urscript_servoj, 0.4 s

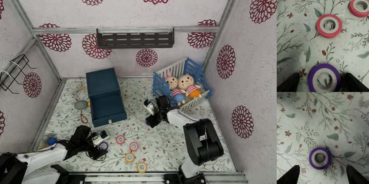R joints 17 92 51 -21 -14 -23, 341 -158 59, 37 36 -86, 69 -72 0, 81. L joints -28 67 16 -6 20 27, 186 137 14, 29 -55 -78, -88 -47 0, 81. Camera -139 -80 884, 64 0 -76, -1 -100 -1
servoj([0.2897, 1.6138, 0.8955, -0.3597, -0.2462, -0.3936]) # right
rq_move(33) # right
servoj([-0.4949, 1.1780, 0.2720, -0.0976, 0.3528, 0.4748]) # left
rq_move(34) # left

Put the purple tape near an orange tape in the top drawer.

rq_move(32) # right
servoj([-0.4970, 1.1918, 0.2441, -0.0678, 0.3551, 0.4740]) # left
rq_move(42) # left
